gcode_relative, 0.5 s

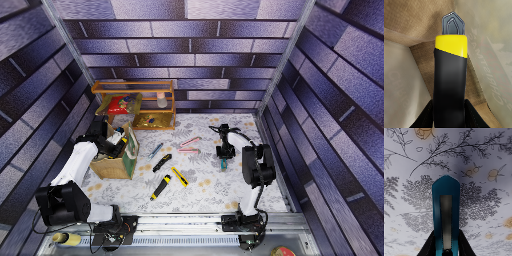R 328 -251 44, 1 -1 -100, -2 -100 1, 27. L 316 347 156, 39 3 -92, -34 -92 -17, 37. Camera -136 -59 880, 64 0 -76, -1 -100 0

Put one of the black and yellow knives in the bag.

T1 G91 G1 X-2.7 Y-1.9 Z-18.3 A-0.1 B0.3 C-0.1 S0.0
T2 G91 G1 X-0.4 Y10.1 Z-68.3 A1.2 B4.6 C1.9 S0.0
